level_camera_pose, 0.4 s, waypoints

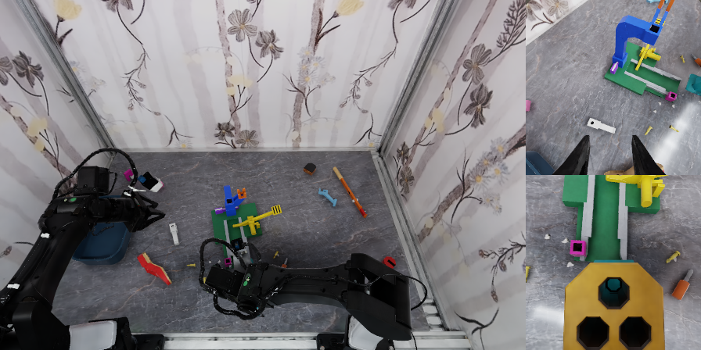R -49 817 299, -7 84 54, 96 -8 25, 18. L -303 688 439, 55 71 45, 64 -1 -77, 36. Camera 903, 0 77 64, 100 0 0
R488704325493584554596492525018 L424672360555571545564499423036

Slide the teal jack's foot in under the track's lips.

R485709322488586550597500522000 L424672360555571545564499423037
